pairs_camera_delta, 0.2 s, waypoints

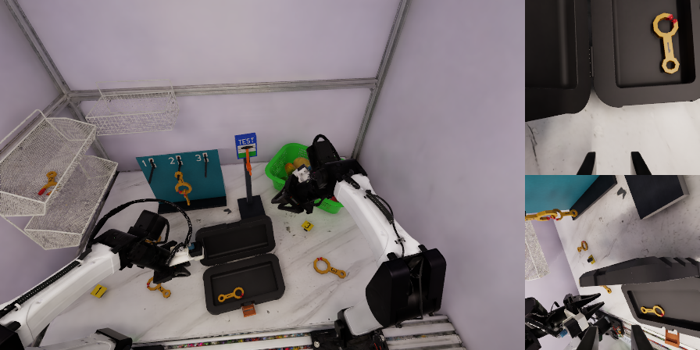R 47 81 714, -69 36 63, 67 64 36, 24. L -227 279 731, 47 53 71, 18 73 -66, 22. Camera 822, -1 -70 -72

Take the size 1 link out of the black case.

R: position x=+0 y=+0 z=+0 rotation rx=+0.1 ry=-0.1 rz=-0.1 grip=-1 | L: position x=+35 y=+13 z=-2 rotation rx=-0.6 ry=-7.6 rz=-0.3 grip=-1
